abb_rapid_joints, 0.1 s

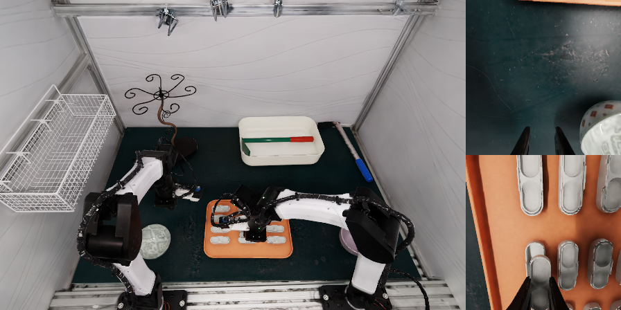R joints 56 105 70 -44 -4 -31, 195 5 48, 4 19 -98, 100 -6 3, 18. L joints -6 96 70 -64 0 84, 292 275 93, 0 0 -100, -100 0 0, 26. Camera -142 77 865, 65 -3 -76, -3 -100 1
T_ROB_R: MoveAbsJ [56.3,105.0,69.7,-44.4,-4.3,-30.5], vmax, fine, tool0;
T_ROB_R: g_MoveTo 17.8;
T_ROB_L: MoveAbsJ [-6.3,96.1,70.0,-64.3,0.0,83.9], vmax, fine, tool0;
T_ROB_L: g_MoveTo 25.8;

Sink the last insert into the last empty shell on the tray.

T_ROB_R: MoveAbsJ [56.6,105.3,68.6,-43.5,-5.3,-31.1], vmax, fine, tool0;
T_ROB_R: g_MoveTo 12.1;
T_ROB_L: g_MoveTo 27.3;
